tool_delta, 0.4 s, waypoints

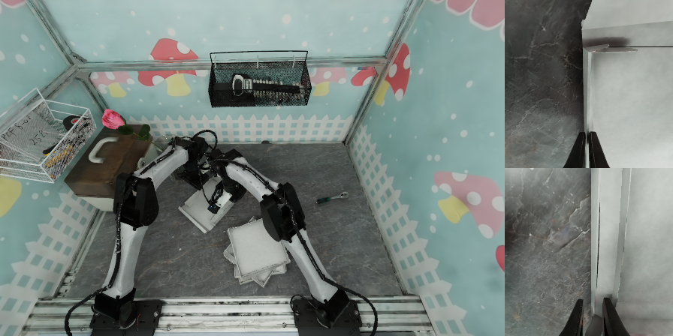R -80 747 433, -1 100 2, -80 -2 60, 17. L -232 763 500, -1 100 -2, 80 0 -60, 2. Camera 796, 0 78 62, 100 0 0

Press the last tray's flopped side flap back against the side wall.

R503505503503501499499 L500500500500500500498
